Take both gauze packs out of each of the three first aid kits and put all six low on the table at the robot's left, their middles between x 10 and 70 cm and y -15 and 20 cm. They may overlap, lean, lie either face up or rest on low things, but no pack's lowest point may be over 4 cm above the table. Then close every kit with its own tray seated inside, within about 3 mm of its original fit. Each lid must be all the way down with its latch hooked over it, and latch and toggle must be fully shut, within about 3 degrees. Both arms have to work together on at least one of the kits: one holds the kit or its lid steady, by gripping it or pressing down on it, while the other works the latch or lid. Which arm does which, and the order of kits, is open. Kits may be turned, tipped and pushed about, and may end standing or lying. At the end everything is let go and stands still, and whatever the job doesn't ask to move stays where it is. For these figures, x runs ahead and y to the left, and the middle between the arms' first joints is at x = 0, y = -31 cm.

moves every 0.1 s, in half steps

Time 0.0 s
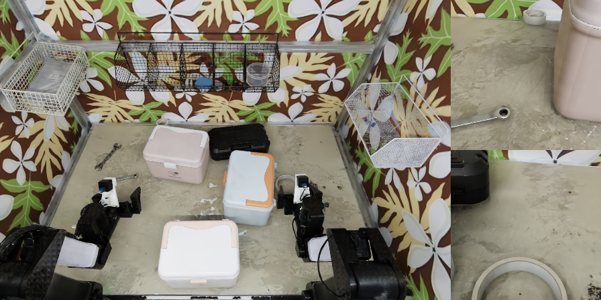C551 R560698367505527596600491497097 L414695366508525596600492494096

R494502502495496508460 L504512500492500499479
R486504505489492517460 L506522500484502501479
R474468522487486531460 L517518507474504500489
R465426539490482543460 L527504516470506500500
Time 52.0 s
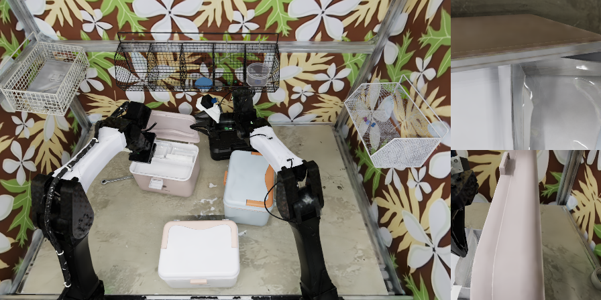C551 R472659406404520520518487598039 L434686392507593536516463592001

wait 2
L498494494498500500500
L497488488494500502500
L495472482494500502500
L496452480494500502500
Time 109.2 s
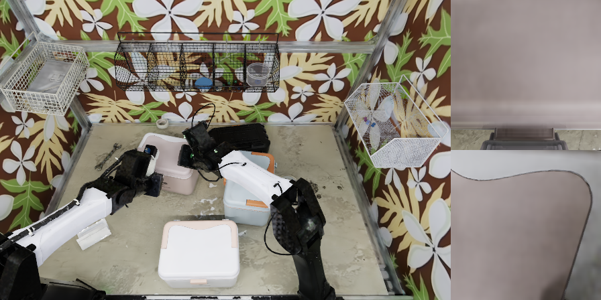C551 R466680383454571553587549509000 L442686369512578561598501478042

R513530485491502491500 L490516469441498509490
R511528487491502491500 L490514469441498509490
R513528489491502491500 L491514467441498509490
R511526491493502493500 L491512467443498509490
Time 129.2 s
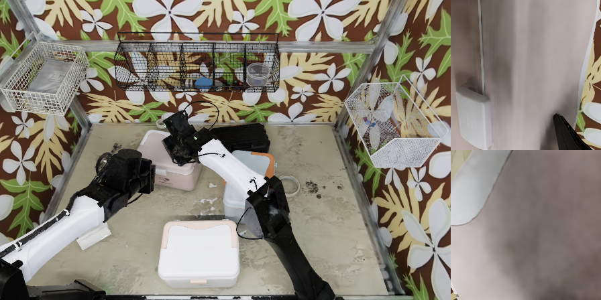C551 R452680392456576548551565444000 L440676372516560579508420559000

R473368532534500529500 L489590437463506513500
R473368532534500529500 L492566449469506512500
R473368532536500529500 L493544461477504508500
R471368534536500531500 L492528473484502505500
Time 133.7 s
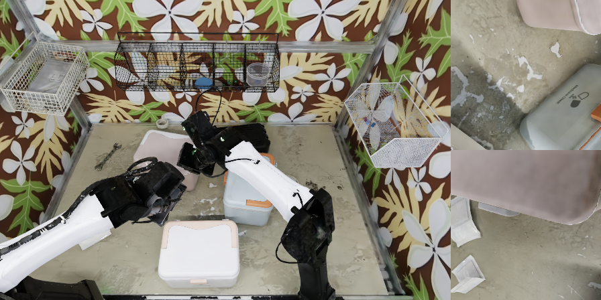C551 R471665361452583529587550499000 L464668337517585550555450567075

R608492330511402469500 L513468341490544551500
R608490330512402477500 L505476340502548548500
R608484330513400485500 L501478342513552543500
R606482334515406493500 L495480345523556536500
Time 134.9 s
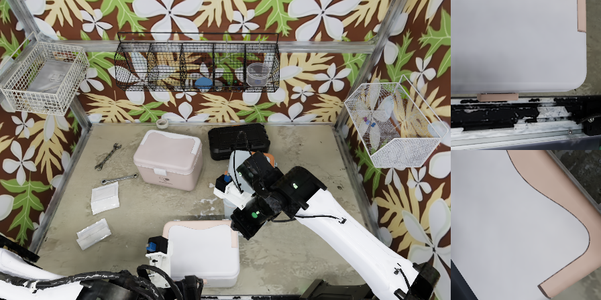C551 R504663314452588502560532573000 L477658283533582547593462502075

R505498482496496504500 L479504512507496509500
R503498484496496504500 L479504510507496509500
R503498484496496504500 L479504510507496509500
R505496486 L481504509505496506500
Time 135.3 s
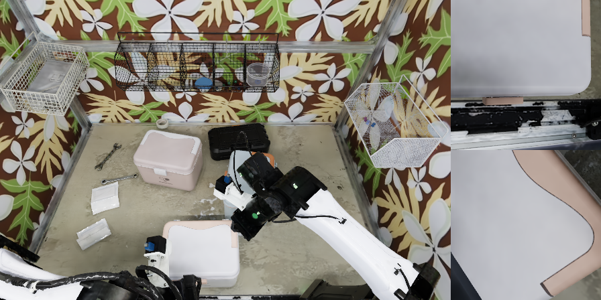C551 R504663314451587500559533574000 L476658284531582549593464502075

R505496488 L487502507504498504500
R503498492 L492504505
L496502502
L496504502
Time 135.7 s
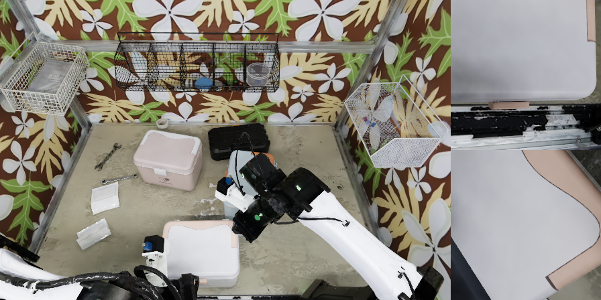C551 R505662312450587499558534574000 L475658284529581550594465503075

L498504500
hold
hold
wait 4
L506510497498500504495
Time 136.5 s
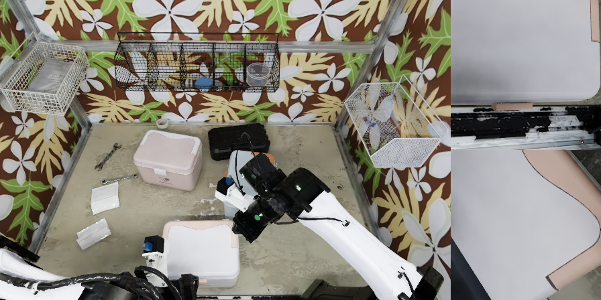C551 R505662312450587499558534574000 L475659284528582550594466502074

L510524495497502508495
L521560494497502518500
L529594490498502530500
L535622489497502540500
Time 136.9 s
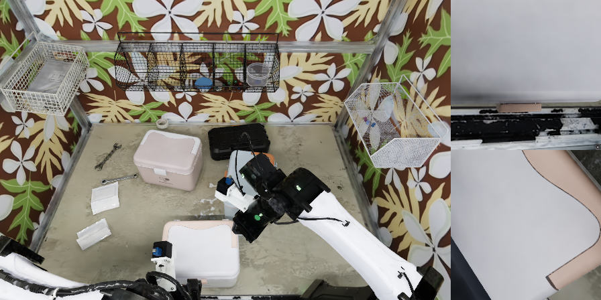C551 R505662312450587499558534574000 L477667284521583552597474502071

L539634489495502542500
L531624492493502536500
L525612494492502529500
L516578495492500521500
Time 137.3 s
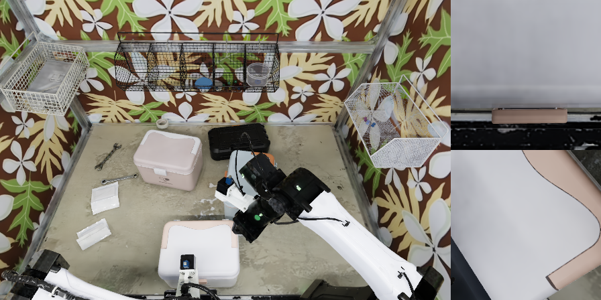C551 R505662312450587499558534574000 L481686284505585552600493502071

L510554499493500515500
L506532504493502511500
L501520510495502510500
L498516520495502508500
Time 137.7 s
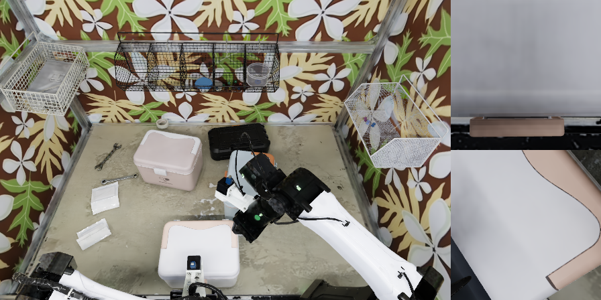C551 R505662312450587499558534574000 L482689285503586551600496502071

L498516526495502508500
L496514528495502508500
L498508526496502506500
L498504520496502504500
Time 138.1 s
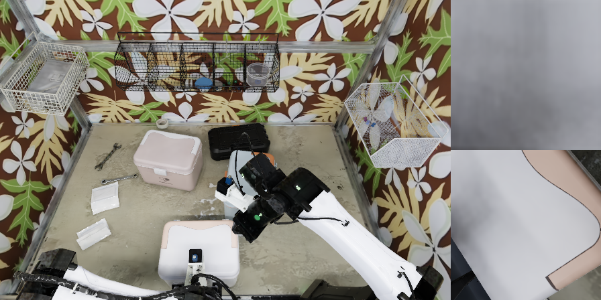C551 R505662312451587499558534574000 L482691289500586551600498502071

L497502518
L495500512
L495498508
L498498506
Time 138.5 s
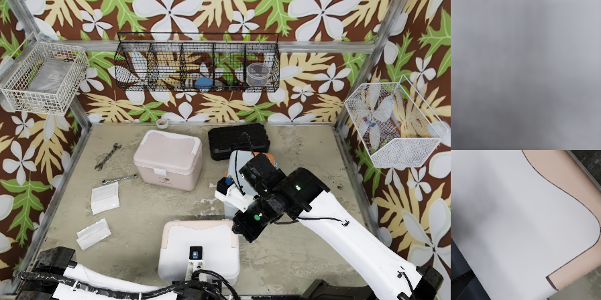C551 R505662312450587499558534574000 L482692290500586551600499502071

L498498506
L498498504
L496498506
L496498504498498502460
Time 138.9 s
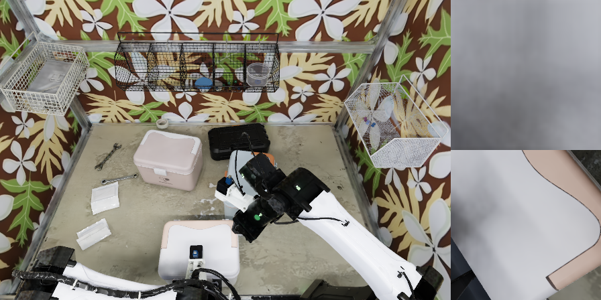C551 R505662312451587499558534574000 L482692290500587550600499502061

L496498504500498502460
L498500502500498502479
L498500502500498502489
L498500502500498502489
L498500500500500502489
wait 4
R491500507 L498500502
R481502514502502502500
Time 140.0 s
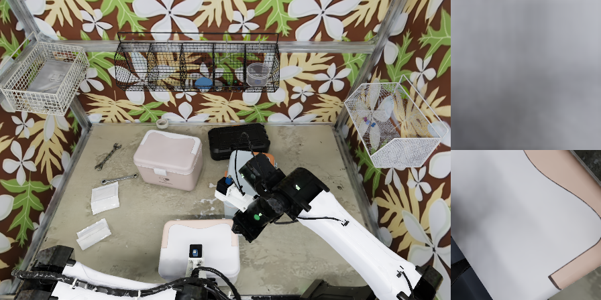C551 R504663313451587499559534574000 L482692291500587549600499502042

R462506523 L490500505
R447504530504502504500 L483500509
R433506531 L467500515
R429502536506500504500 L452500522
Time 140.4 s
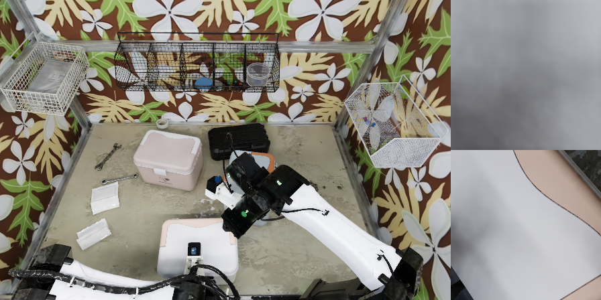C551 R497667316452588497559535573000 L480692292500587549600499503042

R425496538507500507500 L437500529502504502490
R427494538507500507500 L431500533
R427496536507498507500 L425500534502506502490
R427498536505498506500 L421500538502506502490
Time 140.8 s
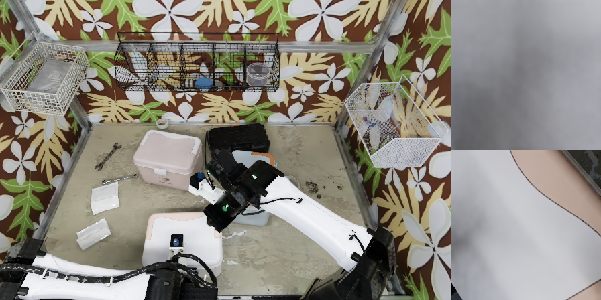C551 R487670321452588497559534573000 L468691297499587549600499503042

R427498536505498506500 L421500540502508502490
R427498536506498504500 L419500540502508502490
R427500534506498504500 L423500538504510504490
R425500532506498504500 L425502536504510504490
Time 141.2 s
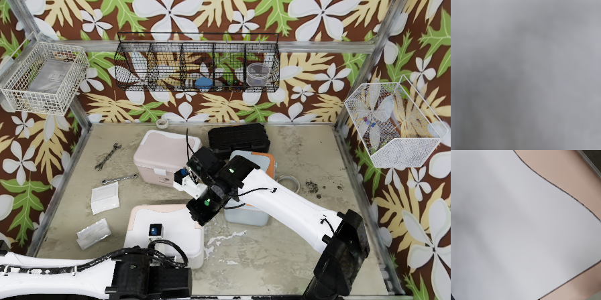C551 R476673326453588496558534574000 L454691304499588548600499503042

R427502532506498504500 L433502535504508502490
R427502532504498504500 L435502535504508502490
R427502534505498506500 L445502530504506502490
R429504532505498506500 L456502526504506500490
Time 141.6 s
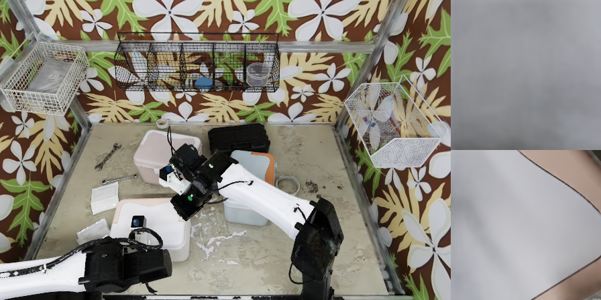C551 R466676331452588496557534575000 L443691309499588548600499503042

R442510525505498506500 L470502520504506500490
R452516520505498506500 L481504516
R475522512505500506500 L493504507500506500490
R487526507506500504500 L500506502498506500490
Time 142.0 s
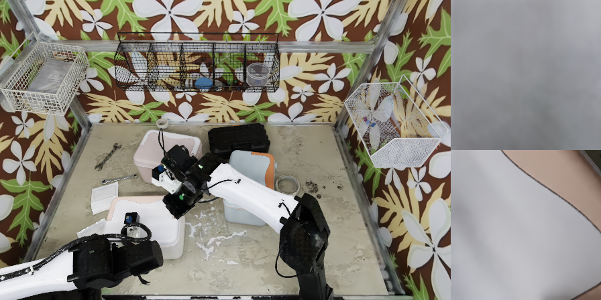C551 R460680333451587497556534576000 L439691310499588547600500503042

R498526500 L503508492488508501490
R506526495502500500500 L505506488478510500490
R510526495 L508504481464510499490
R512528495497500492500 L508502475452512500490
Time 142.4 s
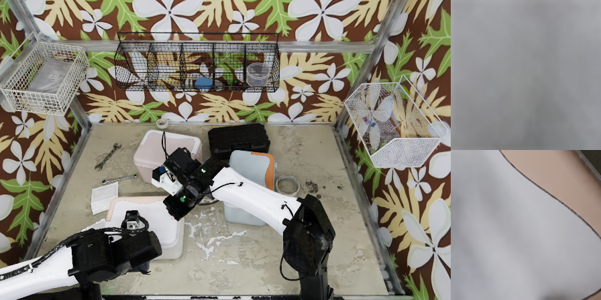C551 R459680333447585499554535577000 L438691310499593536600499503042

R512528495495500490500 L508498473448510498490
R515528493495500490500 L508494475446510498490
R515528493495500490500 L506492478452510498490
R514528495495500490500 L505488484456508498490
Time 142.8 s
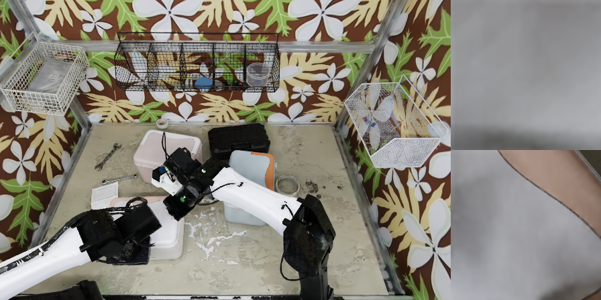C551 R459680333447585499554535577000 L439691308500599511600500504042

R514528495495500490500 L505488490470506500490
R513526493495500490500 L504486496480506498490
R513526493495500490500 L504486502492504499490
R513526493497500490500 L503486506500504500490
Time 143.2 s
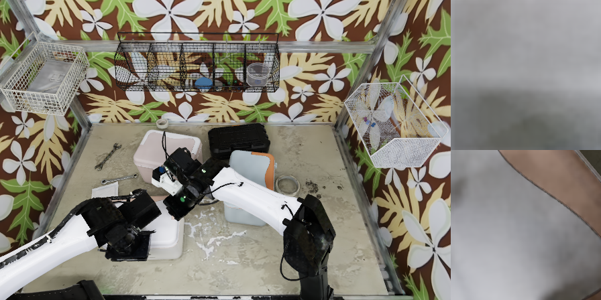C551 R459680333447585498554535577000 L439689307500600499600500504042

R512526495495500490500 L505488508506502500490
R512526495497500490500 L505490510508502499490
R512526495497500490500 L505494512508502499490
R512526495497500490500 L505494512510502499490
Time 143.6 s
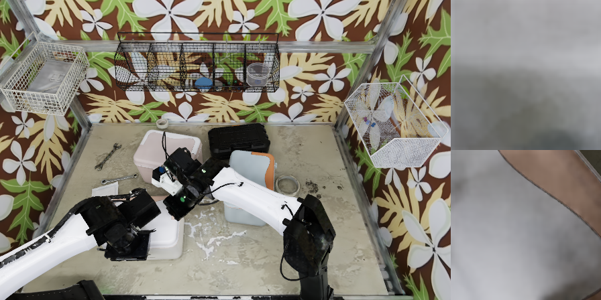C551 R459680333447584498554535577000 L439689307500600499600500504042

R512524495497500490500 L507494513510502499490
R510524495497500490500 L507494511510502499490
R510524495497500490500 L505494512510502499490
R510524495497500490500 L505494512510502499490
R510524495497500490500 L505494512508502499490
R512524495497500490500 L505496512508502499490
R512524495497500490500 L505496512506502498490
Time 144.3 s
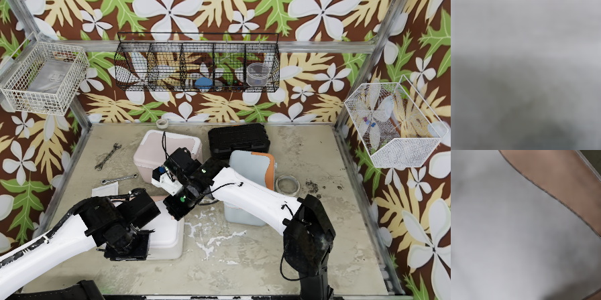C551 R459680333447584498554535577000 L438688307500600500600500504042

R510524495497500490500 L505498510506502498490
R510524495497500490500 L505498510
R512524495497500490500 L505500510
R510524495497500490500 L505500508
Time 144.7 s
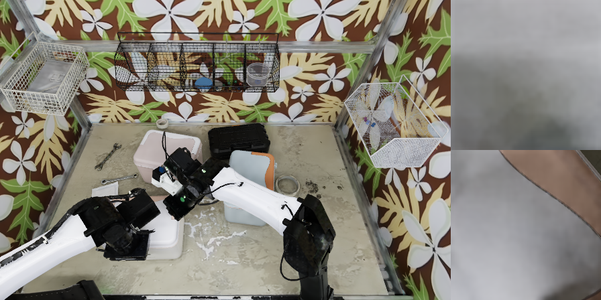C551 R459680333447584499554535577000 L438688307500600501600500503042

R510524495497500490500 L505500508
R510524495497500490500 L503500506
R510524495497500490500 L503500506
R512524495497500490500 L503500506
R510524495497500490500 L503500506
R510524495497500490500 L503500506
R510524495497500490500 L504500504
R510524495497500490500 L504502504
R510524495497500490500 L504502504
R510524495497500490500 L504502504
R510524495497500490500 L504502504
R510524495497500490500 L504502504
R510524495497500490500 L504502502
R510524495497500492500 L504502502
R510524495497500490500 L503502506504498500504
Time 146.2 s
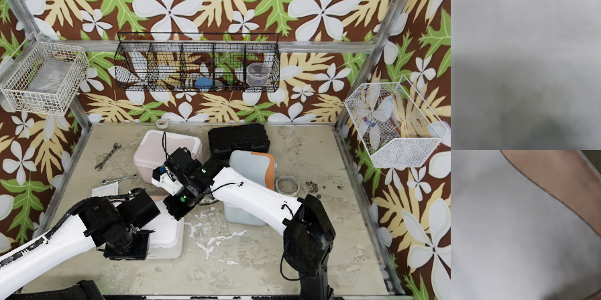C551 R459680333447584499554535577000 L438688308499600502600501503042

R510524495497500490500 L501500508508496501500
R510524495497500490500 L501500510516494501500
R511524493497500492500 L499500510524490500500
R509524491495498492500 L499500510534488501500
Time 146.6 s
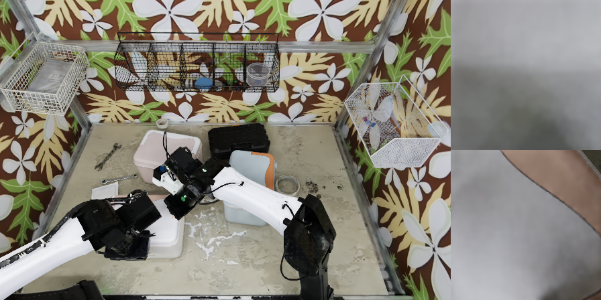C551 R460680334447585499554535576000 L439687309498600510600502502042

R507524491495498492500 L497500510542486499500
R507524491495498492500 L495500508548484498500
R507524489495498492500 L493500507552482498500
R507524489495498492500 L492500505554482496500
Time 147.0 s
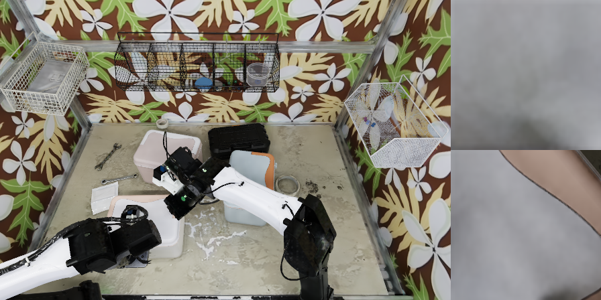C551 R460680334447585500554535576000 L439686309498593536600501503042

R507524489495498492500 L490500501554482496500
R507524489495498492500 L488502497555484494500
R507524489495498492500 L488502495553486492500
R507524491495498492500 L489502493549490492500
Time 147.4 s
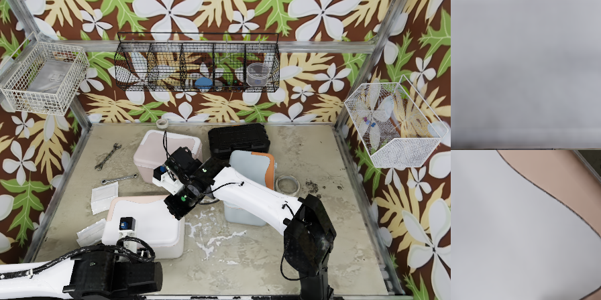C551 R460680334447585499554535576000 L439686309498578563600499504042

R507524491495498492500 L489502491545492494500
R507524491497500492500 L491506491539492493500
R507524493497500492500 L493506489533494495500
R507524493497500492500 L493508491524498496500
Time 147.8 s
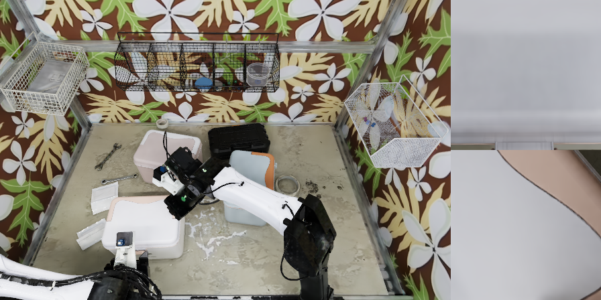C551 R460680334447585499554535576000 L439686308497562578600499504042

R509524491497500490500 L493508491518500497500
R509524491497500490500 L493508491512502499500
R509524493497500490500 L493506493508502501500
R507524493497500492500 L493504493
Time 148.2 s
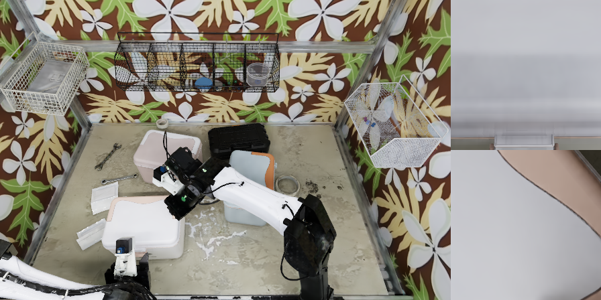C551 R460680334447585499554535576000 L439687307498556583600499503042

R507524493497500492500 L492504495
R507524493497500492500 L492502495
R507524493497500490500 L492502495
R507524493497500490500 L492502495
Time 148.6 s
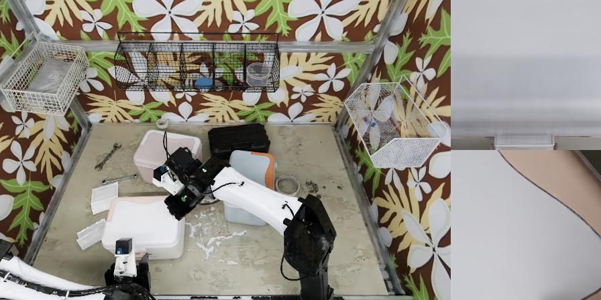C551 R460680333447585498554536576000 L439687307498556583600499503042

R507524493497500490500 L494502496
R506524495499500492500 L494502498
R506524497499500492500 L496502498
R506524497499500490500 L496502498
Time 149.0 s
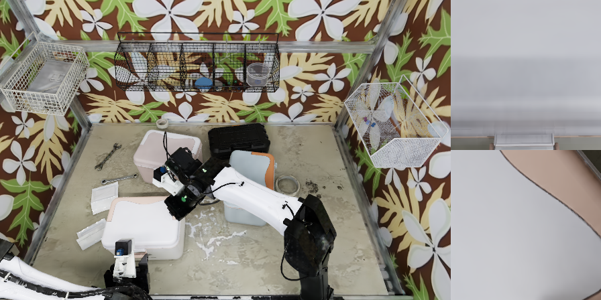C551 R460680333447585497554536576000 L439687307499555583600499502042

R506524497499500490500
R506524497499500490500
R506524498499500490500
R506524498499500490500
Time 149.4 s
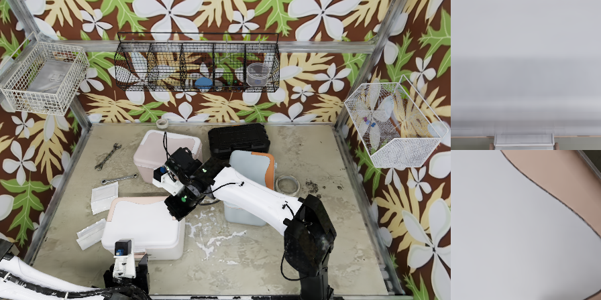C551 R460680333447585497554536576000 L439687307499555583600499502042

R506524498499500490500 L498502500498498500522
R506522498499500490500 L498502500498498500522
R508518497499500490500 L492500501497498508515
R508512495497500488500 L478494504499498518500
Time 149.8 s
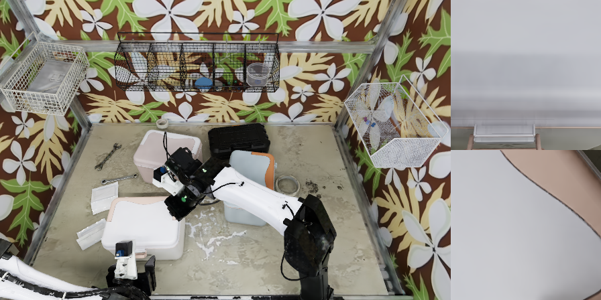C551 R460680333447585497554536576000 L442688306504557582600493501064

R511500493497500486500 L474482502490498523500
R513486491495500486500 L472472498484500525500
R511460493497500488500 L472458496476502524500
R509436493499498492500 L474452496470504524500
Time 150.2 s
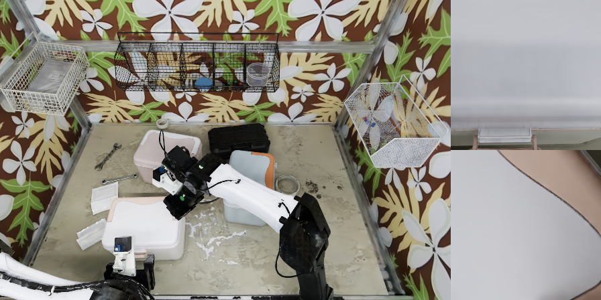C551 R462680333454588495557534575000 L442683305504563578600492501064

R496414496507490507540 L478458502474504522500
R482394503518480524540 L481468507478504520500
R473398506529466538540 L479488512486504519500
R469406508538456549525 L480500518491504517500
